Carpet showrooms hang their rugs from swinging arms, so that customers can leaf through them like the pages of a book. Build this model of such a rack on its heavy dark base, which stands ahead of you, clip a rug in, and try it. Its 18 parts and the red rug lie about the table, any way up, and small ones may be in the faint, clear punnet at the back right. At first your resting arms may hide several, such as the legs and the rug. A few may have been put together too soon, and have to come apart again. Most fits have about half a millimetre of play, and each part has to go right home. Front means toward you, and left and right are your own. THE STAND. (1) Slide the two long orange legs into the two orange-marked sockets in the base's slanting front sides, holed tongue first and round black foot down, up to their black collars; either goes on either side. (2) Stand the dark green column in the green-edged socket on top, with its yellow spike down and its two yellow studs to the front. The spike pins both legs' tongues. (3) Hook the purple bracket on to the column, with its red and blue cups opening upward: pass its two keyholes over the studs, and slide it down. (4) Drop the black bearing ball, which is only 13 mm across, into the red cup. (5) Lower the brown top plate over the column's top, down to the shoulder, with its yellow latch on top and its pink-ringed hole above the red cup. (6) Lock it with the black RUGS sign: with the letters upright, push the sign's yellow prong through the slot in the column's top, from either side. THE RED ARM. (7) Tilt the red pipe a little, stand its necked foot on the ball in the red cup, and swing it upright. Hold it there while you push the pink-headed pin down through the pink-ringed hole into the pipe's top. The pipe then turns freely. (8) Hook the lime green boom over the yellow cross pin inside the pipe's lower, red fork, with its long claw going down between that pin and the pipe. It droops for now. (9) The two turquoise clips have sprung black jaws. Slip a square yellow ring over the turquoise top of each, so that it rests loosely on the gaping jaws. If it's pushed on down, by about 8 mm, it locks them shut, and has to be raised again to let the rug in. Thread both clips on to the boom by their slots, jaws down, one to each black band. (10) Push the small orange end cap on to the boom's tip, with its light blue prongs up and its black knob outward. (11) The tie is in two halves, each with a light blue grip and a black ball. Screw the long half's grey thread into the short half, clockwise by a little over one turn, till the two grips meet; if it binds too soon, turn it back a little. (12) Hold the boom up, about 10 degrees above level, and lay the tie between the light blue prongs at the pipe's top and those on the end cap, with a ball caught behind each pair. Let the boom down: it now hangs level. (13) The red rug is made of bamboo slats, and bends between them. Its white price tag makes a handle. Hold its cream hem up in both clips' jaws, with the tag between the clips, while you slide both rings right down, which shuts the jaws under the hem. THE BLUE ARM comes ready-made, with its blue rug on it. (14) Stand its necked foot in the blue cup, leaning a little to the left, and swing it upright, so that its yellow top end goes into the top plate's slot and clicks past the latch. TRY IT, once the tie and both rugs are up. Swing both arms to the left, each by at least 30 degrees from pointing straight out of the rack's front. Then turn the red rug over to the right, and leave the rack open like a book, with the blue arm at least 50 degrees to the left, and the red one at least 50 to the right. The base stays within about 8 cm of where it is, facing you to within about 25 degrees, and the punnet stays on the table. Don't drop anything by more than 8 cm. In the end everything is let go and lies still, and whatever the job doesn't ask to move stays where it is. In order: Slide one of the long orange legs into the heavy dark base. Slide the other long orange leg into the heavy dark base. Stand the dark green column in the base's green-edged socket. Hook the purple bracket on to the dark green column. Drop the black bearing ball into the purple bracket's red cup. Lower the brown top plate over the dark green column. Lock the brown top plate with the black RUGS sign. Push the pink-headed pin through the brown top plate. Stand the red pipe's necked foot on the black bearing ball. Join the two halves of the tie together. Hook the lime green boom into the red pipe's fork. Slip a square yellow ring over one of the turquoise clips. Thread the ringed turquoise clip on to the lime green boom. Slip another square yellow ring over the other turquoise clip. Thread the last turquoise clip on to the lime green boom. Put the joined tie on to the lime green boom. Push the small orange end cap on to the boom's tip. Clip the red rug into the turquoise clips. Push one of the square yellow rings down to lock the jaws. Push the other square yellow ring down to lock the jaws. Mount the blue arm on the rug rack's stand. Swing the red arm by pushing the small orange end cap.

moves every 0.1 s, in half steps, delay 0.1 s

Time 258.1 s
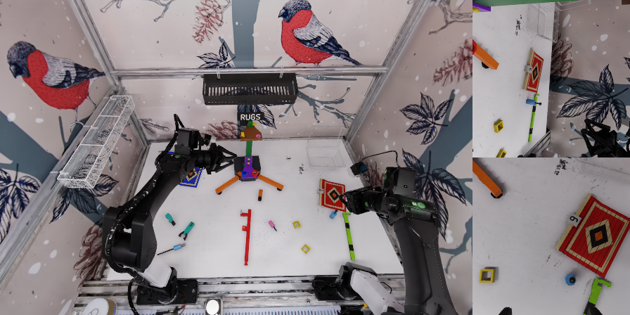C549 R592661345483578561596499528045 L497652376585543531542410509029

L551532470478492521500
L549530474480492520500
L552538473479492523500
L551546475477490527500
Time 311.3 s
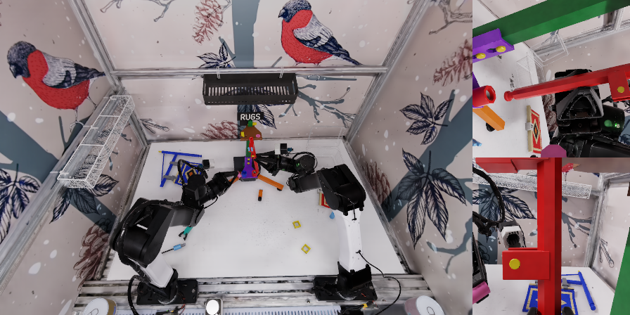C549 R516664390403480511514488598014 L497671376575508565527406480014

R499506502
R499506502
R500506500
R500506500
R500506500
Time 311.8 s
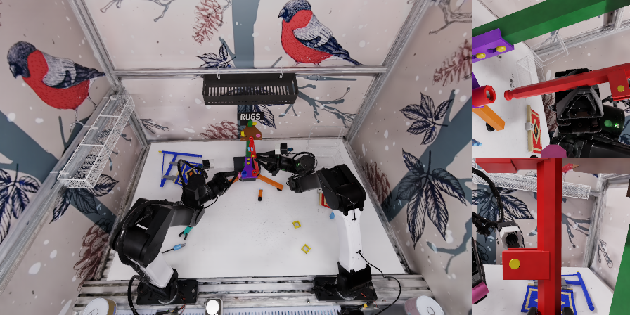C549 R516663391403479512514488598014 L497671376575508565527406480014

R500506500
R500506500
R500508500
R500508500
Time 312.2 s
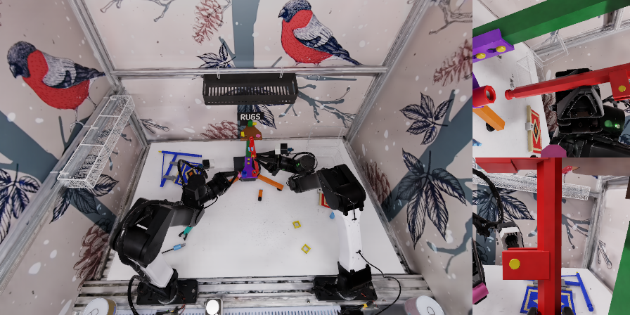C549 R516663391403479512515487598014 L497671376575508565527406480014

R500508500
R500506500
hold
hold
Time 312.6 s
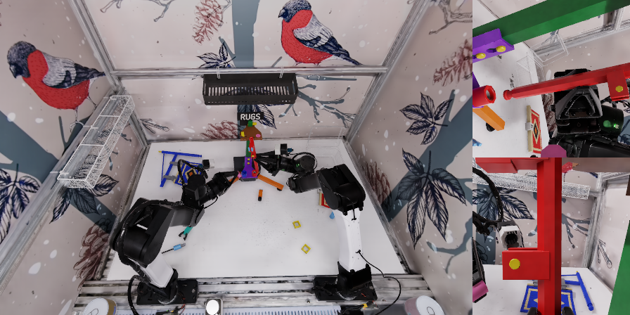C549 R516664391403479512515487598014 L497671376575508565527406480014

hold
R500506500
R500506500
R500504500
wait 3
R502504501503500503490
R502504501503502499490
R502504501
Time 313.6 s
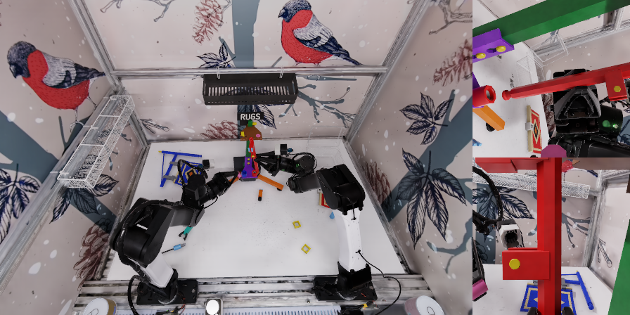C549 R516664391403479512515487598014 L497671376575508565527406480014

hold
hold
hold
hold
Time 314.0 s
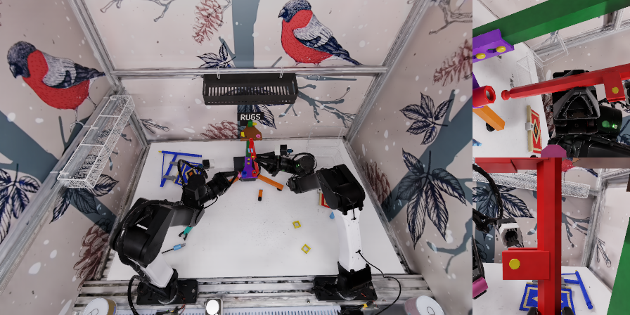C549 R516665391403479512515486598014 L497671376575508565527406480014

hold
hold
hold
hold
hold
hold
hold
hold
R502498501
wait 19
R501490498
R501482498
R501476498
R501466498
R502466496
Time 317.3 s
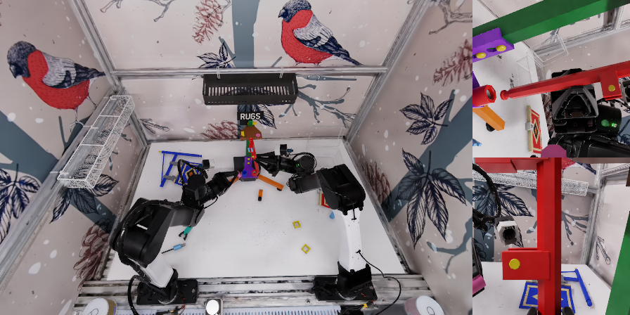C549 R516665391403480513515488598014 L497671376575508565527406480014

R502468496
R502474496
R502478496
R502478496
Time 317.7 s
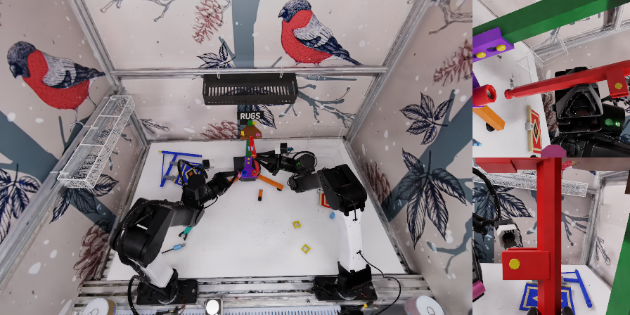C549 R516664391403481513516488598014 L497671376575508565527406480014

R502478496
R502480496
R502484496
R501492498
hold
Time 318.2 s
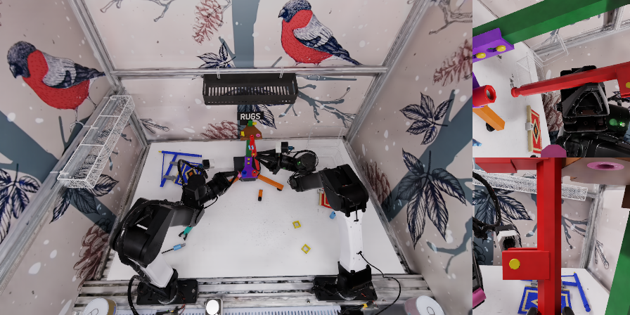C549 R516661391403480513516487598014 L497671376575508565527406480014

hold
hold
R500506500502500505490
R497510501503502503490
R497510501
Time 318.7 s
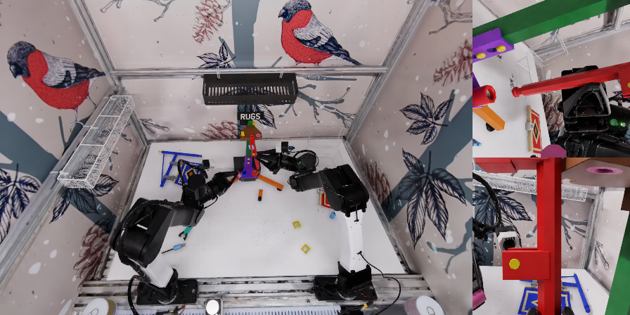C549 R516661391403479513516486598014 L497671376575508565527406480014

R498514504
R498516505
R498516505
R498516505
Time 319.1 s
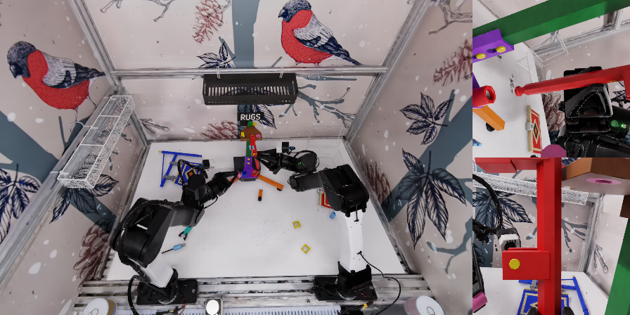C549 R516660390403478512516485598014 L497671376575508565527406480014

R498518505
R496518505
R498518505
R498514504
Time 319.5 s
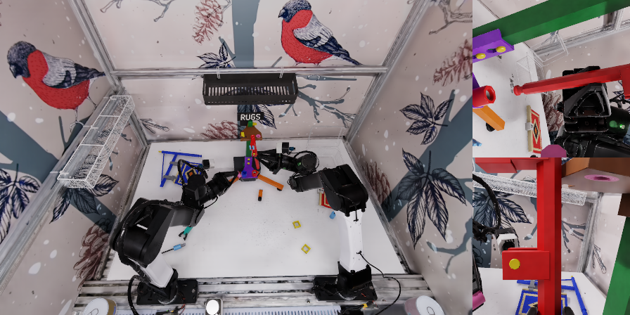C549 R517661391403478513517485597014 L497671376575508565527406480014

R499506502
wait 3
R499494502
R499486502
R500478500
R500472500
R500472500
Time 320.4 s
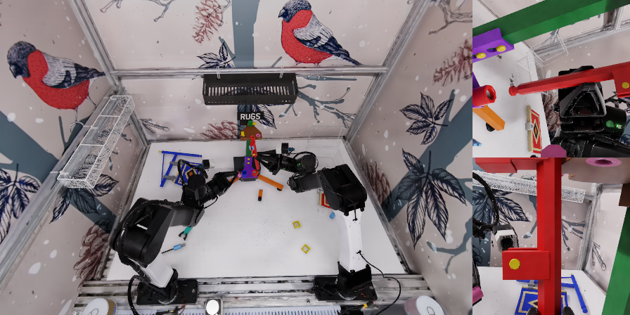C549 R516662391403478514517486598014 L497671376575508565527406480014

R500470500
R501468498
R502466496
R502466496
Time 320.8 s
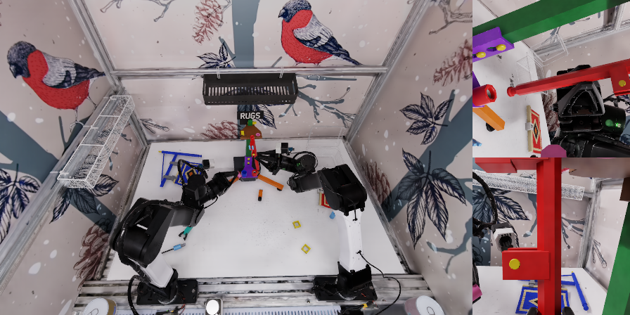C549 R516663392403479514517488598014 L497671376575508565527406480014

R502466496
R502468496
R500478496
R499490497
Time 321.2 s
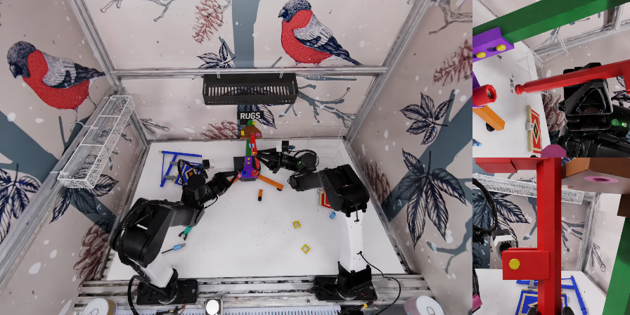C549 R517659392403478514517486598014 L497671376575508565527406480014

hold
R500504500
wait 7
R500508500501498503490
R500514500501498507490
R497518501501500503490
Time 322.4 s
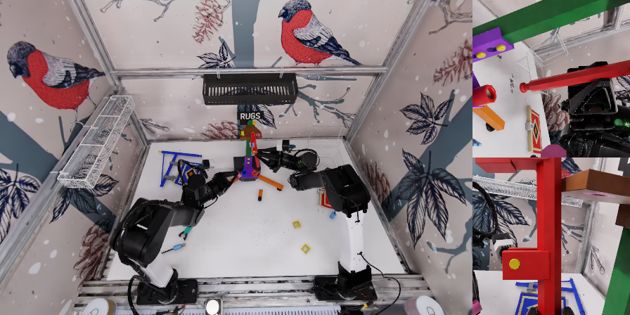C549 R517658391404478514517485597014 L497671376575508565527406480014

R498524504
R498524504
R498524504
R498524505
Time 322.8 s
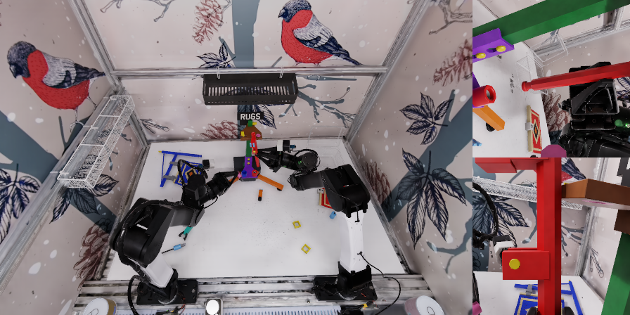C549 R517657391404477513517484597014 L497671376575508565527406480014

R498524504
R498524504
R498520504
R498512504
R499504502
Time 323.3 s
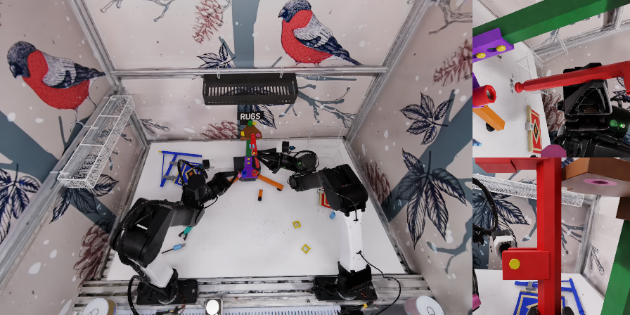C549 R517660392404477514518485597014 L497671376575508565527406480014

hold
hold
hold
hold
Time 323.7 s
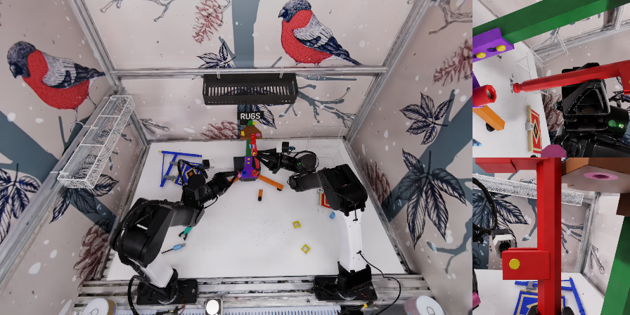C549 R517660392404477514518485597014 L497671376575508565527406480014

hold
R498504499
R498504499
R498504499
R500504500
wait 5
R498506499
R498506499
R498506499
hold
hold
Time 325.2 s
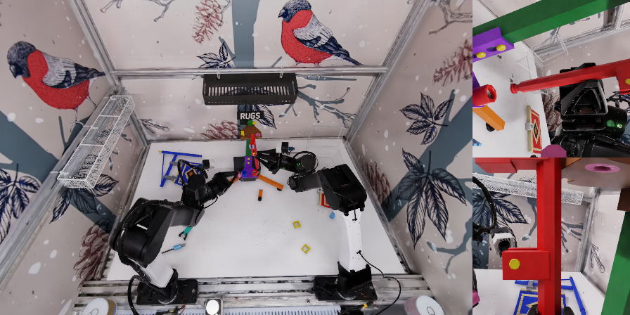C549 R516661392404477514518486597014 L497671376575508565527406480014

hold
R500504500
R499506502500502500490
R499506502
R500506500
R500504500
hold
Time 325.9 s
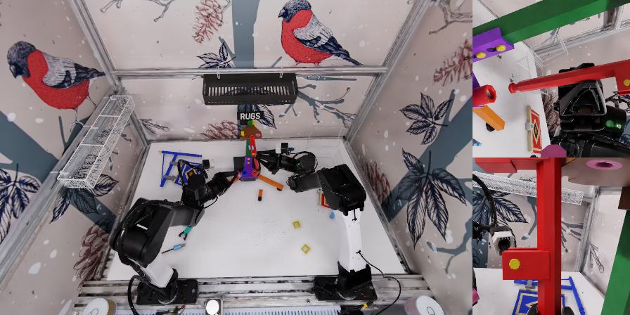C549 R516662392404477514518485597014 L497671376575508565527406480014

hold
R502504501
R502504501
R502504501
R502504501
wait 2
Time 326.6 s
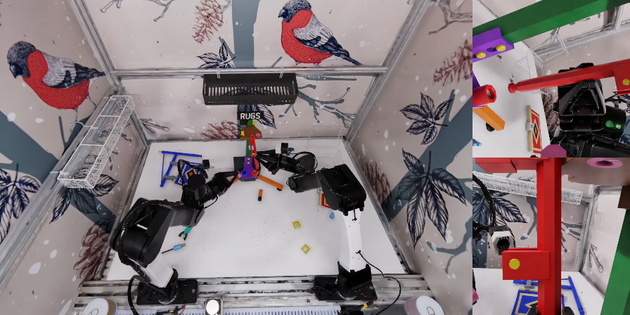C549 R516662392404477515519485597014 L497671376575508565527406480014

hold
hold
R504504500
R504504500
R504502500
hold
hold
hold
R498502499
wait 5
R500494500
R500488500
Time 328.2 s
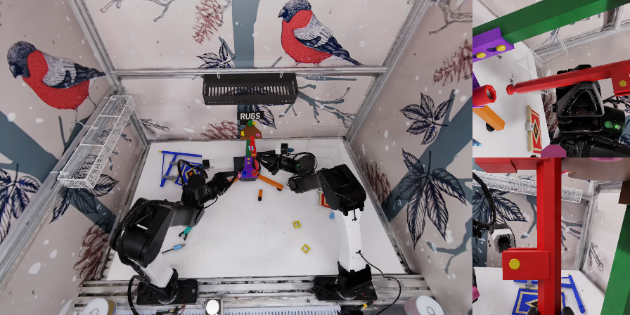C549 R516663392404477515519485597014 L497671376575508565527406480014

R500480500
R500472500
R500472500
R501470498
R502466496
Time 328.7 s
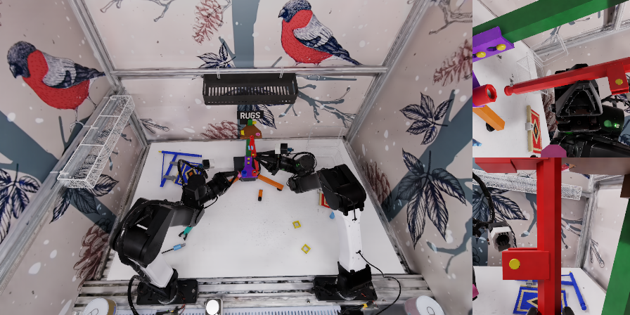C549 R516663392404478516519487597014 L497671376575508565527406480014

R502466496
R502466496
R502466496
R502468496
R502470496
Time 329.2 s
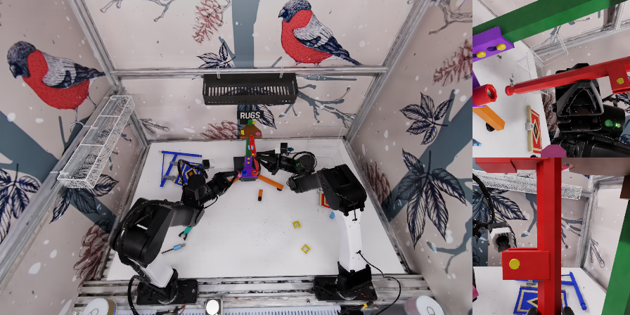C549 R516663392404478516519488597014 L497671376575508565527406480014

R501480498
R500490500
hold
hold
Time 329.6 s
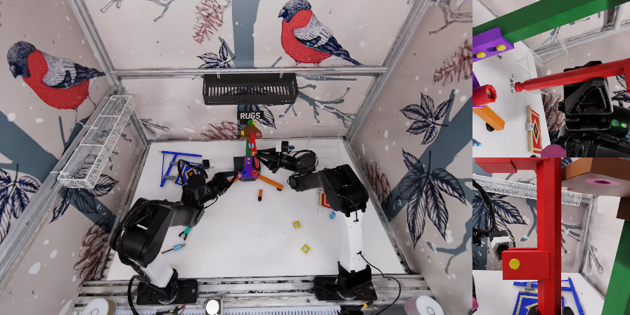C549 R516659392404477515519486597014 L497671376575508565527406480014

hold
R500506500501498503490
R498510499
R498512499
R498518499
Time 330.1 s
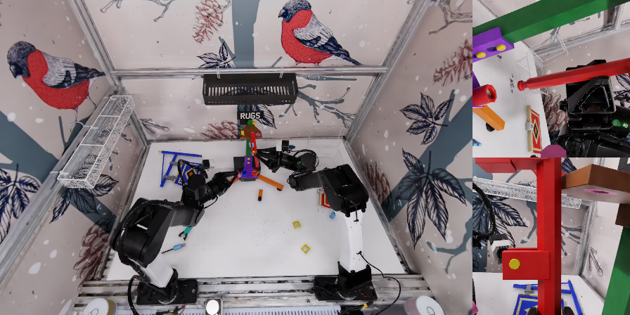C549 R516658392404476515519485597014 L497671376575508565527406480014

R499520502
R499520502
R499522502
R499522502
R499522502
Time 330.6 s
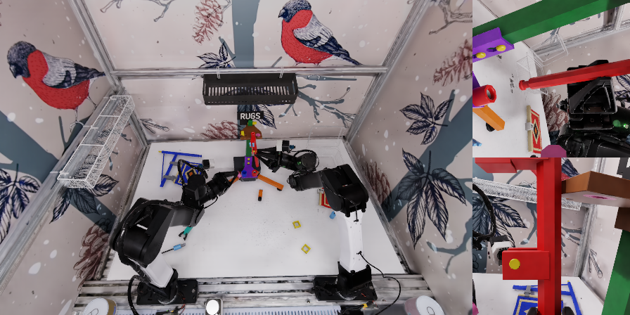C549 R516658392404476514519484597014 L497671376575508565527406480014

R498522504
R499518502
R499510502
hold
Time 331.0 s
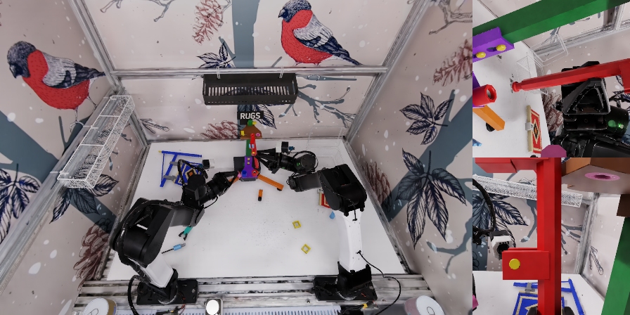C549 R516660392404476515518485597014 L497671376575508565527406480014

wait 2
R500494500
R500486500
R500478500
R500472500
R501474498
R501474498
R501474498
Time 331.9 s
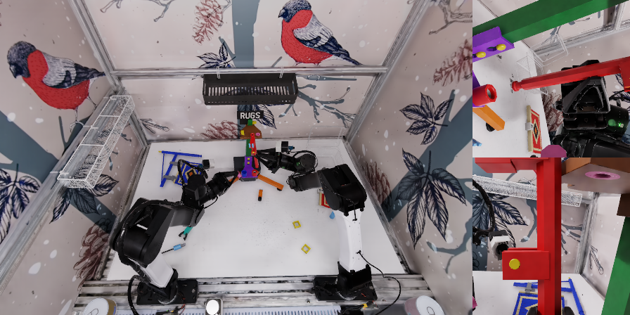C549 R516660392404476515518486597014 L497671376575508565527406480014

R502474496
R502472496
R502472496
R502474496
R502478496
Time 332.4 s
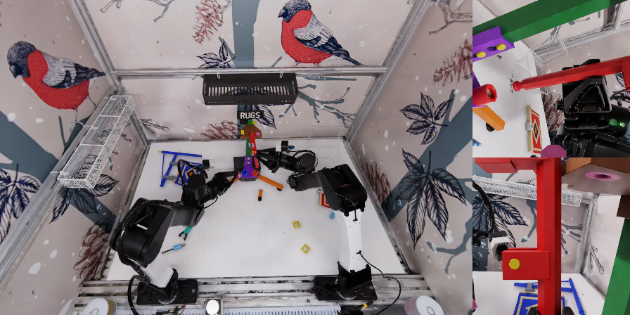C549 R516659392404477515518486597014 L497671376575508565527406480014

R501486498
R500496500
hold
hold
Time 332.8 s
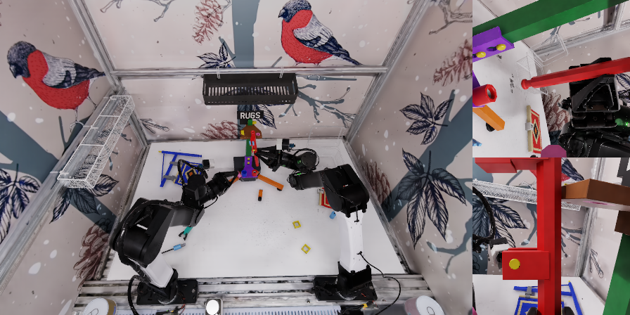C549 R516657392404476514518486597014 L497671376575508565527406480014

hold
R500506500501502503490
R500512500502500505490
R499516502502502501490
R499518502
R499518502
R499518502
R499518502
R499518502
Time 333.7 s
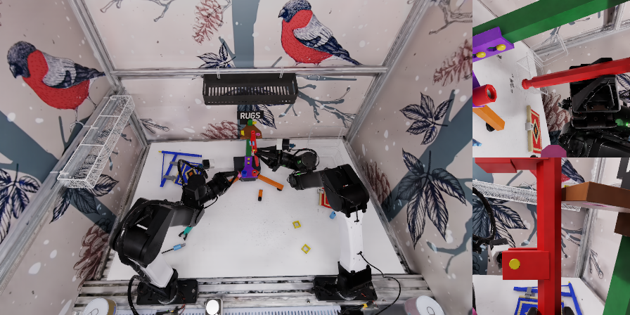C549 R516657392404476514518485597014 L497671376575508565527406480014

R499518502
R498520504
R498520504
R498514504
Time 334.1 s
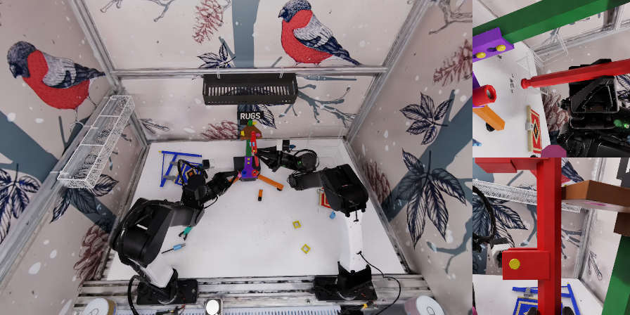C549 R516657392404475514518484597014 L497671376575508565527406480014

R499508502
hold
hold
hold
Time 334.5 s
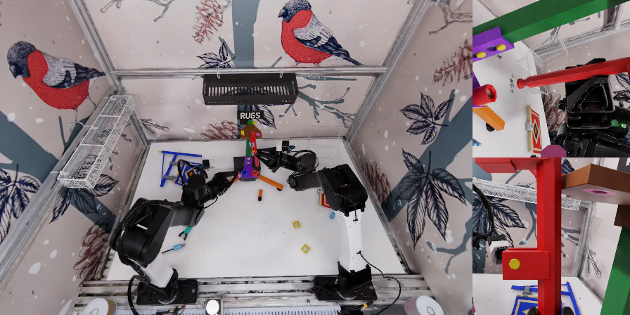C549 R516658392404475515519484597014 L497671376575508565527406480014

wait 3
R498506499498498504490
R498510499498500499490
R498510499
R500508500
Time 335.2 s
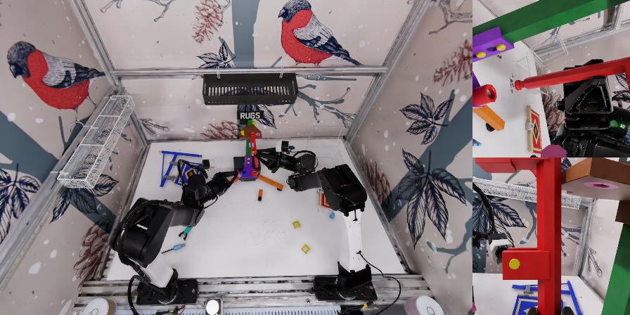C549 R516659392404476515519485597014 L497671376575508565527406480014

R499502502
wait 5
R499504502
hold
hold
hold
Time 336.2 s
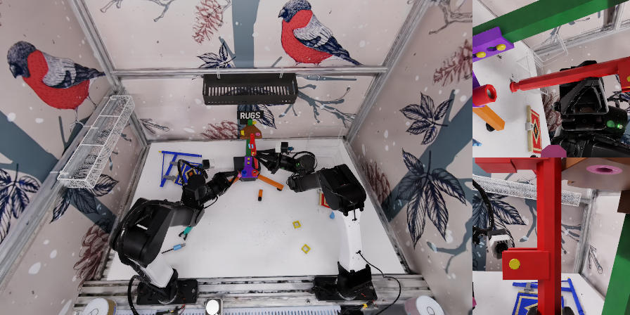C549 R516661392404476516519486597014 L497671376575508565527406480014

R500496500
R500496500
R500496500
hold
R500496500
hold
R500496500
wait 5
R501502498499500502490
R498504499498500499490
R498504499
R498504499
R500504500
R500504500
R500504500
R500504500
hold
hold
hold
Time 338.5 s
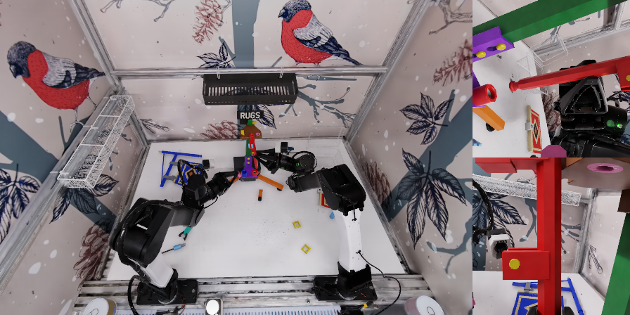C549 R516661392404476516519486597014 L497671376575508565527406480014

hold
R503506497
R503506497
R503504497
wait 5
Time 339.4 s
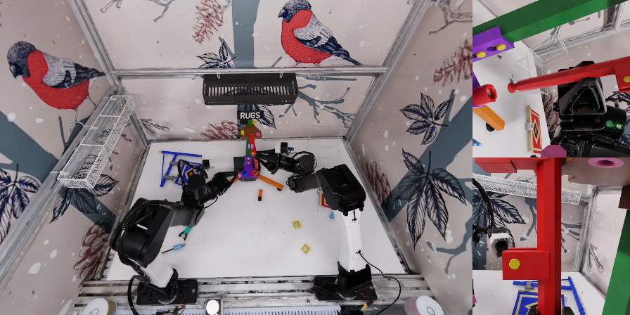C549 R516662392404477516519487597014 L497671376575508565527406480014

hold
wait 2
R518494475500500485490
R535490452496500470490
R528482451500498471490
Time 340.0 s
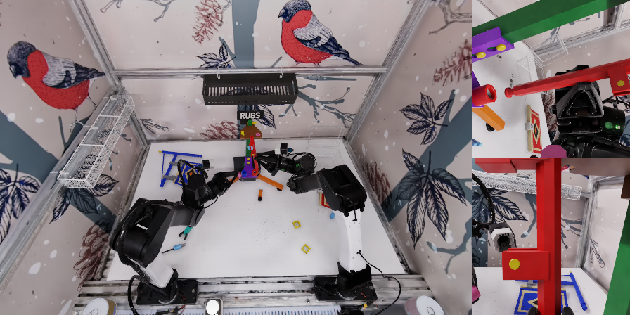C549 R516664390403481517519490598013 L497671376575508565527406480014

R536468450506496468490
R535490446500496461490
R542526431487494450490
R546532427487494446490
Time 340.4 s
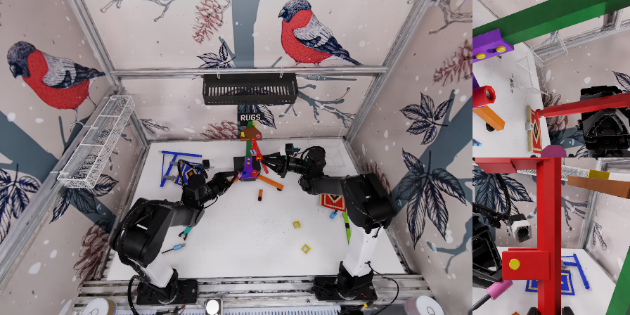C549 R522658382402497518518485597013 L497671376575508565527406480014

R544554426485492445490
R545576424480492443490
R544588426480492443490
R544584428483492444490
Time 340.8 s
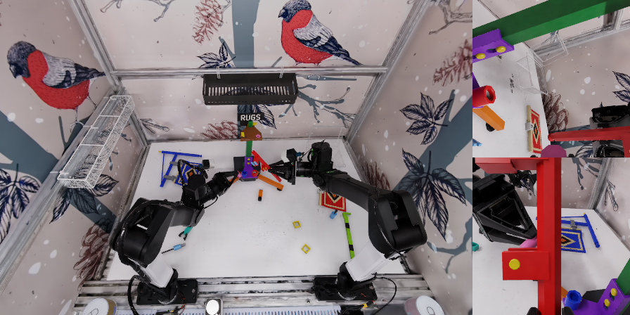C549 R529663374404523518515486598013 L497671376575508565527406480014

R540584430486492448490
R537580438488492449490
R527550455494492464490
R524548462494492464490
